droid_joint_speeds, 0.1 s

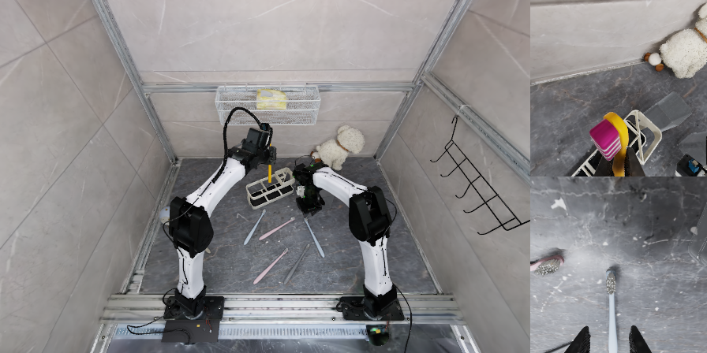R joints 28 124 101 -75 -1 10, 341 -124 67, -13 -4 -99, 30 -96 0, 31. L joints -28 113 110 -33 -2 -12, 503 44 273, 72 -35 -60, -33 -93 15, 7. Camera -135 56 877, 65 1 -76, 0 -100 -1

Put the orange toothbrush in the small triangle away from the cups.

[0.00, 0.00, 0.00, 0.00, 0.00, 0.00, 0.68, -0.02, 0.28, 0.30, 0.41, 0.06, 0.23, 1.00]
